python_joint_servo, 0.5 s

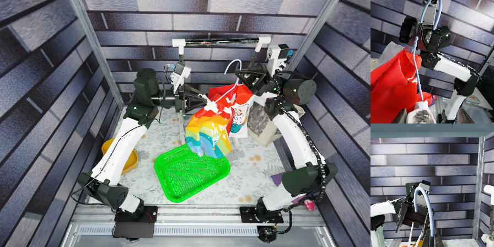R joints 9 94 104 48 -70 56, 322 -94 594, 5 96 28, 100 -4 -1, 4. L joints -22 87 103 -10 68 -24, 276 21 525, -2 -100 4, -94 3 33, 56. Camera -107 84 865, 62 -1 -78, 0 -100 2
right.servo_j([0.149, 1.643, 1.819, 0.843, -1.221, 0.983])
right.gripper.move(0.004)
left.servo_j([-0.388, 1.513, 1.792, -0.167, 1.193, -0.427])
left.gripper.move(0.056)

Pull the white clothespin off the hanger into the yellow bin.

right.servo_j([0.144, 1.645, 1.824, 0.804, -1.184, 0.978])
right.gripper.move(0.000)
left.servo_j([-0.389, 1.535, 1.795, -0.185, 1.194, -0.409])
